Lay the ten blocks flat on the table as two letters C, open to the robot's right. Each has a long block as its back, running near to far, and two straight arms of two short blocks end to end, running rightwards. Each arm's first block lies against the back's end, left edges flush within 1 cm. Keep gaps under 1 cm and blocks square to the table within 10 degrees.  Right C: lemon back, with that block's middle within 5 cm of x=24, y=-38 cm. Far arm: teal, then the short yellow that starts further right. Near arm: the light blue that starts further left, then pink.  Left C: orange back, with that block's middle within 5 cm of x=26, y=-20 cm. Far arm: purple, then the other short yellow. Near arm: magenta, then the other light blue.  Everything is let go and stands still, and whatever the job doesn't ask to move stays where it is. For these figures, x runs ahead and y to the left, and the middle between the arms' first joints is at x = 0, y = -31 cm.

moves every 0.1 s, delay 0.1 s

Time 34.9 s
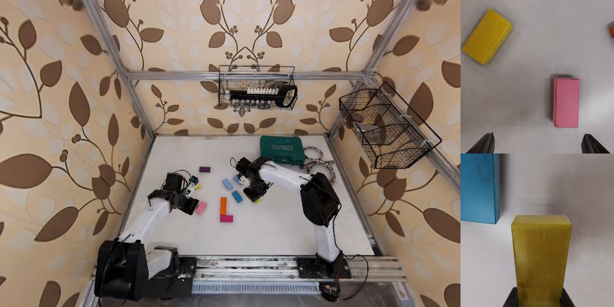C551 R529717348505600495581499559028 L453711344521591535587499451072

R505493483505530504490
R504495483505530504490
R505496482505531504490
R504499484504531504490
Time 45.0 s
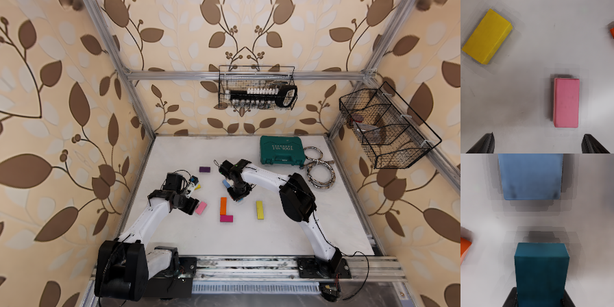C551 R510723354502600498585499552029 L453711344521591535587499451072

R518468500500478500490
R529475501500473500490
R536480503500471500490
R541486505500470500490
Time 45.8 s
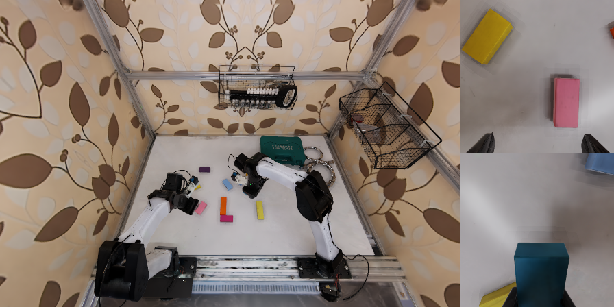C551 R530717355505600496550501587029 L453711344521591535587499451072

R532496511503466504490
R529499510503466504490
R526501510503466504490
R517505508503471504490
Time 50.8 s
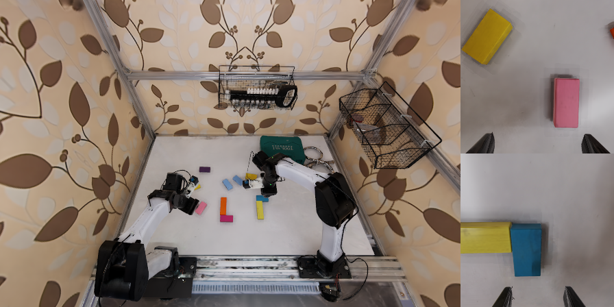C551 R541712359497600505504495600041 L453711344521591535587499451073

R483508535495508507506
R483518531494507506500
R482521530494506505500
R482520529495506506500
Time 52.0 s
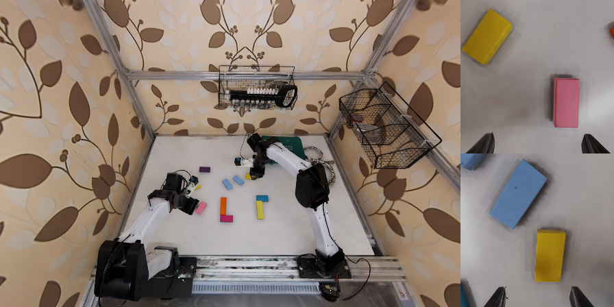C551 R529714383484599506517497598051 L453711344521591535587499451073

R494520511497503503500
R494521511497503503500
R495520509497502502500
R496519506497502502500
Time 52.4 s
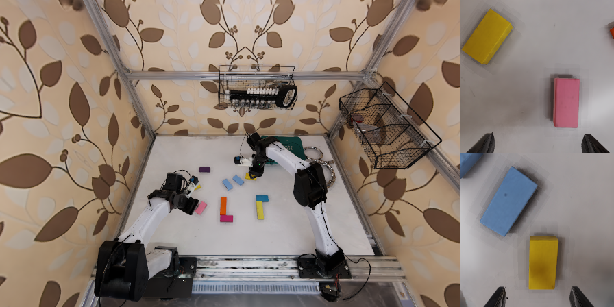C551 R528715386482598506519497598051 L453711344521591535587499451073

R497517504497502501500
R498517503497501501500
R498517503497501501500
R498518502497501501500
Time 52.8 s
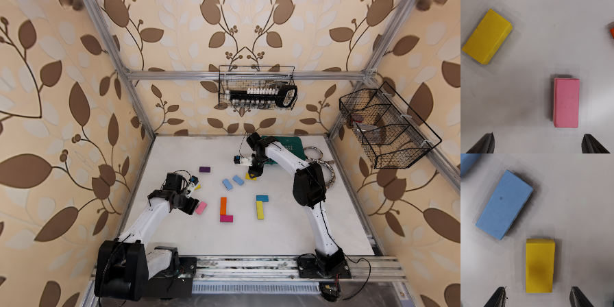C551 R527716386482598506519497598051 L453711344521591535587499451073

R499515502
R499509502
R499502502
R499499502
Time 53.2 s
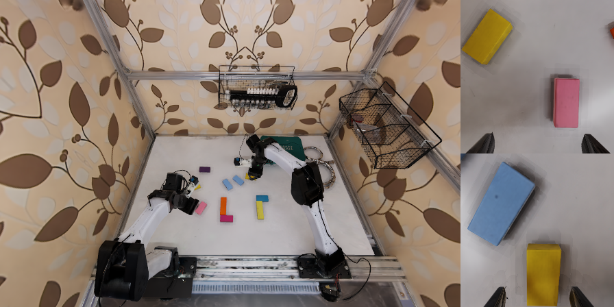C551 R527720386482598503520501598051 L453711344521591535587499451073

hold
hold
hold
hold
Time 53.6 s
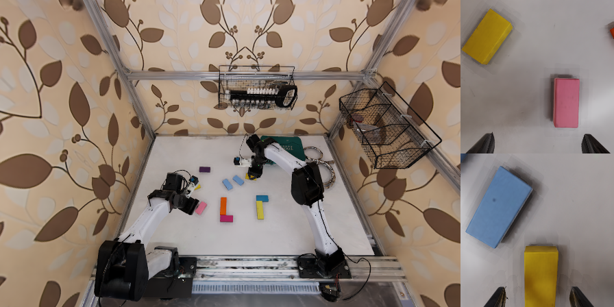C551 R527720387481598504520500598051 L453711344521591535587499451073

hold
R500505500
R501509500
R501512500
R502515499
R501514499
R501515500
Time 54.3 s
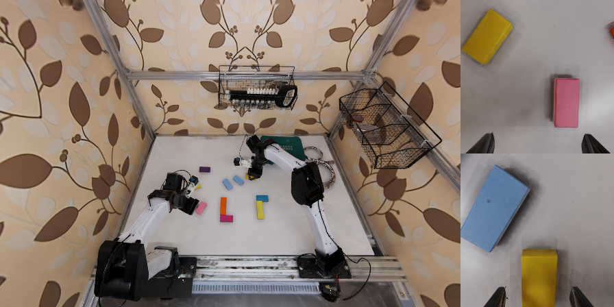C551 R527722387481598505521499598051 L453711344521591535587499451073

R501516499
R501516498499501499500
R502514498
R502511498
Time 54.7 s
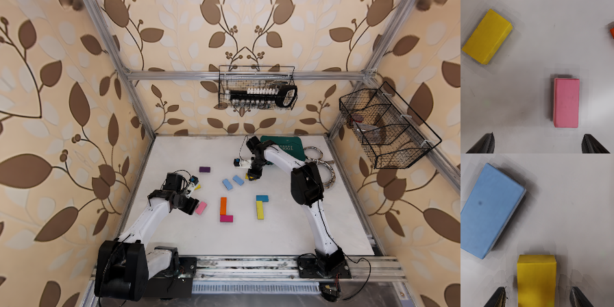C551 R527725387481598505521499598051 L453711344521591535587499451073

R501507499
R502507498
R502507497
R502507497
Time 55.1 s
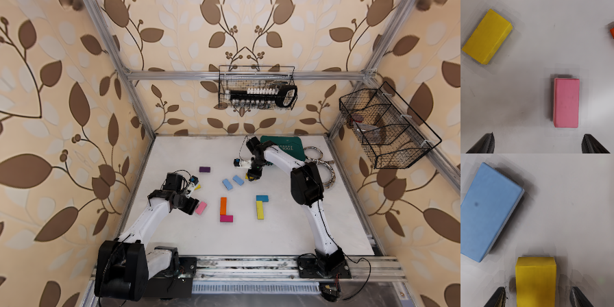C551 R527725388480598506521499598051 L453711344521591535587499451073

R502506498
R501504499
hold
hold
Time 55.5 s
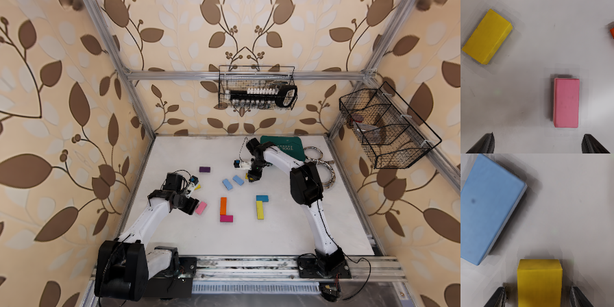C551 R527727387481598504521500598051 L453711344521591535587499451073

hold
hold
R501499500500500500460
R501499500500500500460
R501499500500500500467
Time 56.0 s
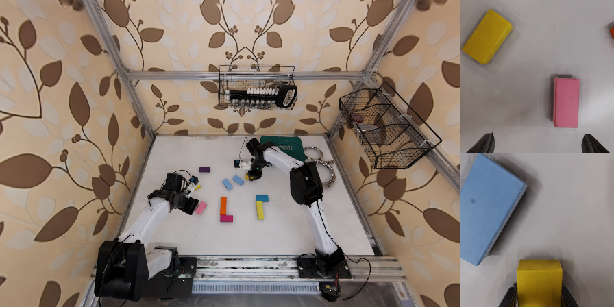C551 R527727387481598504521500598029 L453711344521591535587499451073

R501499500500500500472
R501499500500500500472
R501499500500500500472
R501488500
R500476500
R500464500500499500490
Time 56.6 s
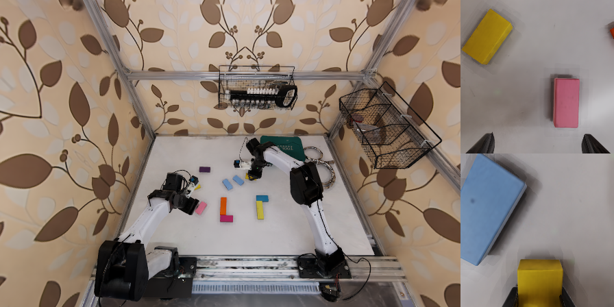C551 R527727387481598504521500598029 L453711344521591535587499451073

R501455500501498501490
R509461490501496500490
R519471478499494500490
R528475468499493500490
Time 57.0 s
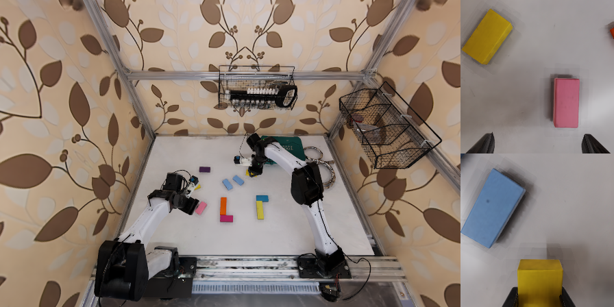C551 R528720386482598503521501598029 L453711344521591535587499451073

R530473467502493502490
R522473476505493503490
R519477480507493505490
R518482481507492505490
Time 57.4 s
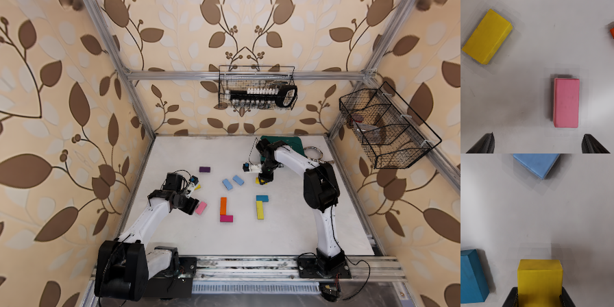C551 R540717374485599497517505598029 L453711344521591535587499451073

R518486479506493505490
R520486479506493505490
R520486479506493505490
R518487479506493505490
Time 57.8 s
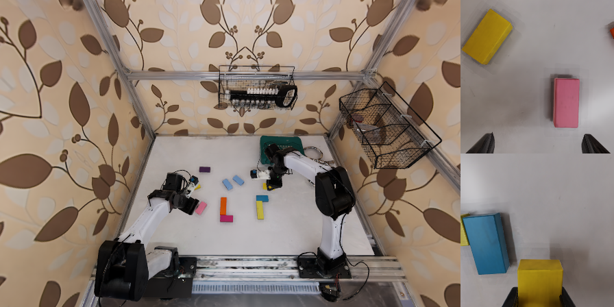C551 R549718365485599497513505599029 L453711344521591535587499451073

R519491479506492505490
R518495479505491505490
R512495485505492505490
R505499492505493504490
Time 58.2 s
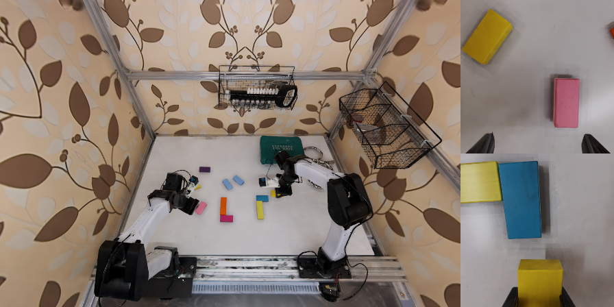C551 R558719356485599497508505600029 L453711344521591535587499451073

R500504498506494505490
R497501500505495504490
R495502502505496504490
R492501507505497504490
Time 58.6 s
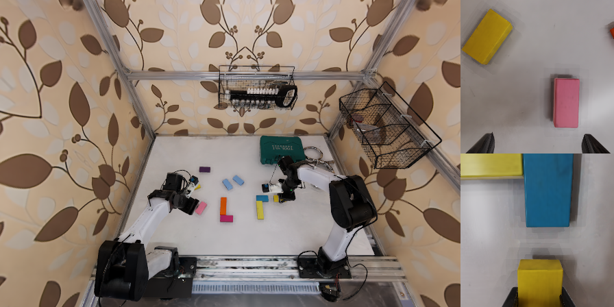C551 R560724353484599497504504600029 L453711344521591535587499451073

R492501506505497504490
R491502504503498504490
R490503503502498503490
R489504502501498503490
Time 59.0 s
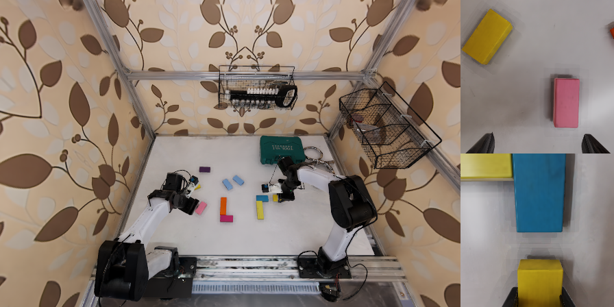C551 R559725354483599500504501600029 L453711344521591535587499451073

R490505500501498503490
R488502499500498503490
R486499499500498503490
R485498499
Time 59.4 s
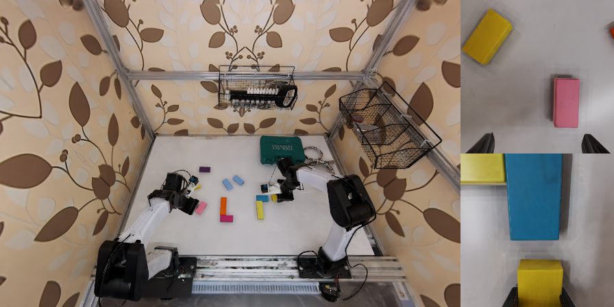C551 R558727355482598501503500600029 L453711344521591535587499451073

R487498499
R490498499
R492498500
R492498500
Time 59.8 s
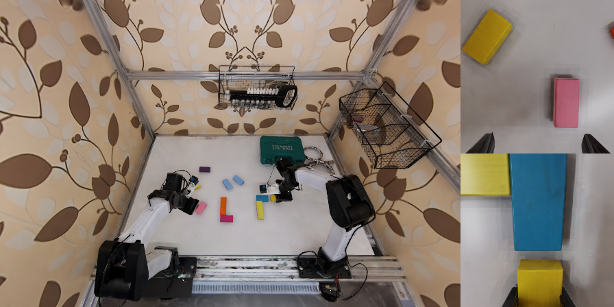C551 R557727355482598501503500600029 L453711344521591535587499451073

R492498500
R492498500
R493498501
R495497501
R497497502
R499497501
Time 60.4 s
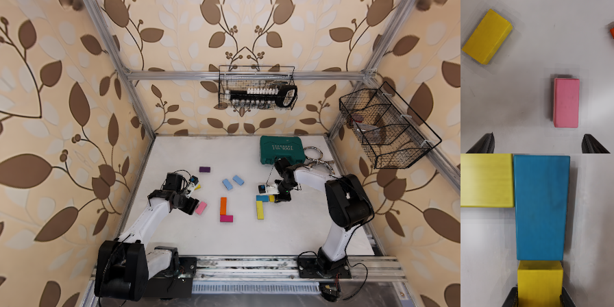C551 R555727354481598500502500600029 L453711344521591535587499451073

R499498501
hold
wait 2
R500499500500500499514
R500499500500500499514
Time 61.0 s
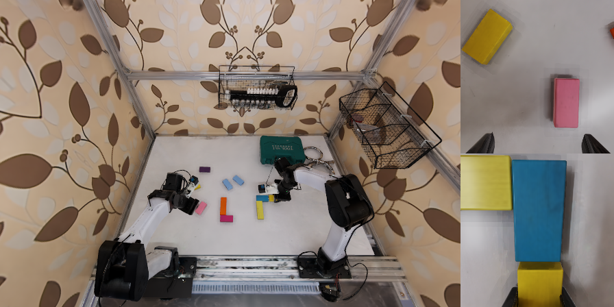C551 R555726355480598500502500600029 L453711344521591535587499451073

R501499500500500500512
R502500499
R502500499
R502500499
R502489499
R502477499
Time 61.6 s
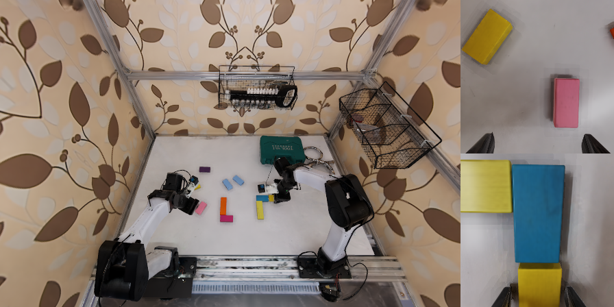C551 R555726355480598500502501600042 L453711344521591535587499451073

R500466501500504500500
R498457503502508500500
R487463508502515500500
R477473512501521500500
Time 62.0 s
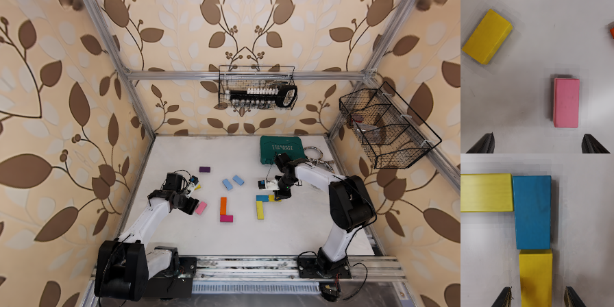C551 R554718356480598501506501600042 L453711344521591535587499451073

R467486516500523499500
R464496520499524499500
R466504521498523498500
R467506523498523498506
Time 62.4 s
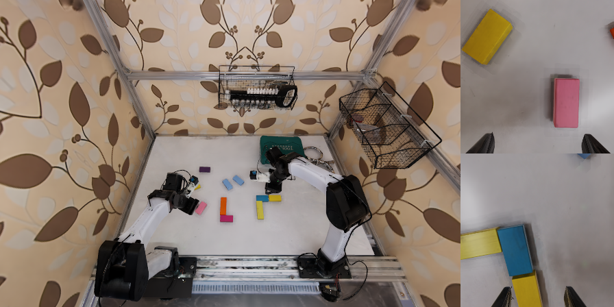C551 R541712362479598505526501596042 L453711344521591535587499451073

R466505524500522498506
R464504526501522499500
R476504518501517499500
R477506518501517498500
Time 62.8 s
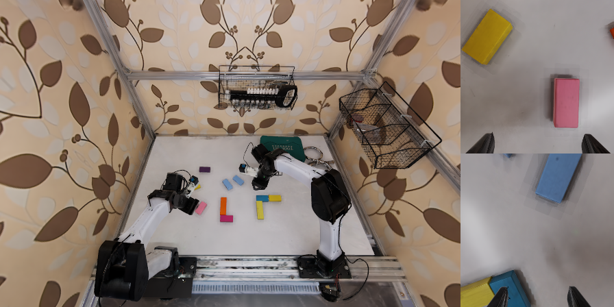C551 R529714368480598508543501590047 L453711344521591535587499451073

R477507519501517498500
R472508522501517498500
R473508519501515499500
R480509515501514498500
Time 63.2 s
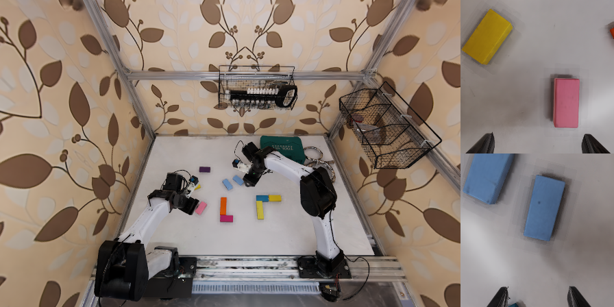C551 R520715373482598510555502583047 L453711344521591535587499451073

R486509512501513498500
R490509511501511498500
R491509510502509498500
R492507510502508499500
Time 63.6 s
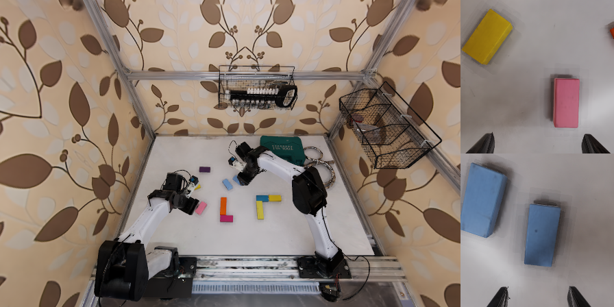C551 R516717375484598510564502577047 L453711344521591535587499451073

R492507509502507499500
R492506509502506499500
R492507509502506499500
R493506508502505498500
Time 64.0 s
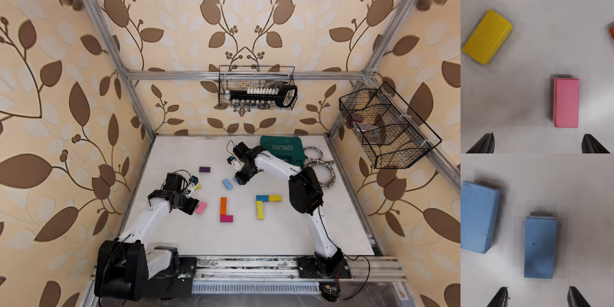C551 R514718377484598511568503574047 L453711344521591535587499451073

R495506507502503498500
R497504506503502498500
R499504505503501499500
R499504505503501499500
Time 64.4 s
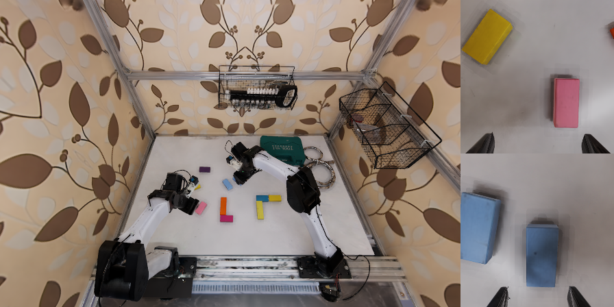C551 R513719377485598511570503572047 L453711344521591535587499451073

R499504504
R499504504
R499504504
R499503503
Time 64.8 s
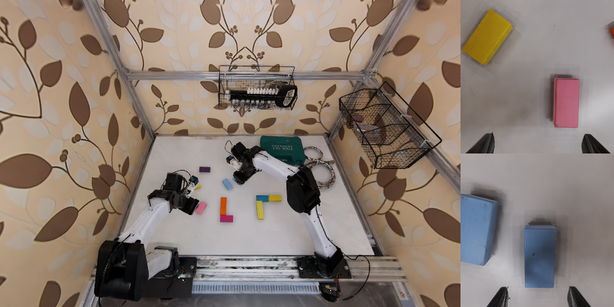C551 R513719378485598512570501571047 L453711344521591535587499451073

R500503502
R500502501
R500502500
hold
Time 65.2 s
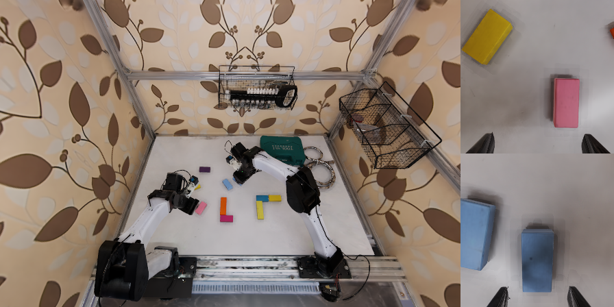C551 R513720379486598514570500571047 L453711344521591535587499451073

hold
hold
hold
hold
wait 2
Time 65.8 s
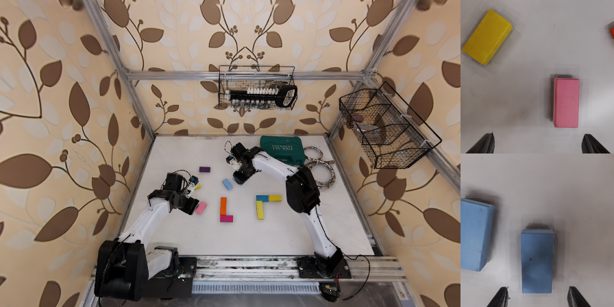C551 R513720379486598514570500571047 L453711344521591535587499451073

hold
R500505500
R500509500
R500513500
R500513500
R499512501
R498509502
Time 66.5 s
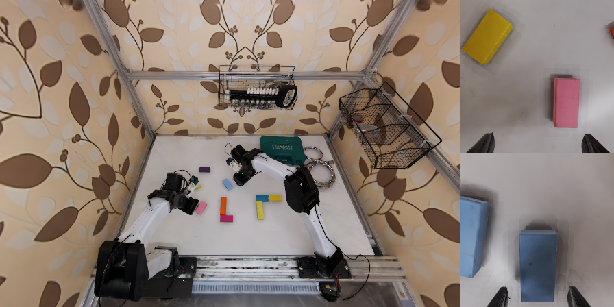C551 R513724378487598513570500571047 L453711344521591535587499451073

R498509502
R498508502
R499506501
R499503502
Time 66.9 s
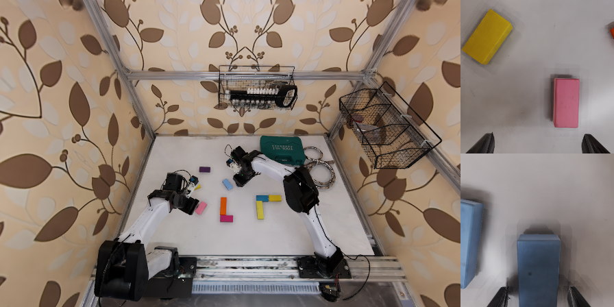C551 R513726378486598513570500571047 L453711344521591535587499451073

hold
hold
hold
R500500501500500500460
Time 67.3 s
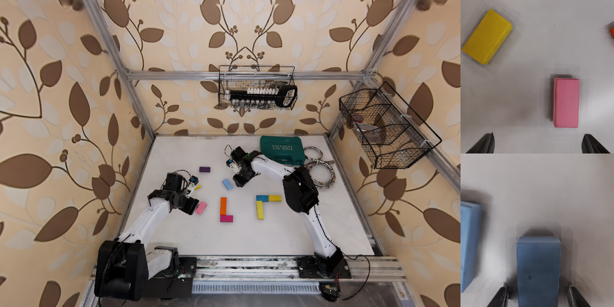C551 R513727378486598513570500571047 L453711344521591535587499451073

R500500501500500500460
R500500501500500500472
R500500500500500500474
R500500500500500500474
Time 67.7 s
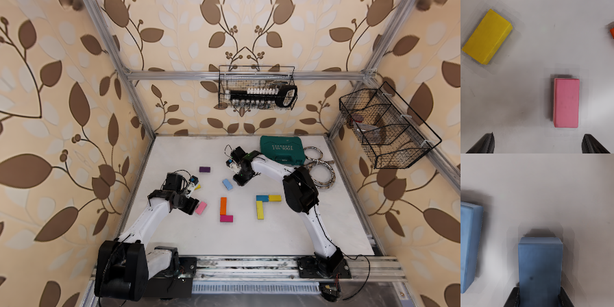C551 R513727378486598513570501571027 L453711344521591535587499451073

R500500501500500500474
R500488500
R500477500
R500465499500497500490
R500457498500494500490
R503462483500487499490
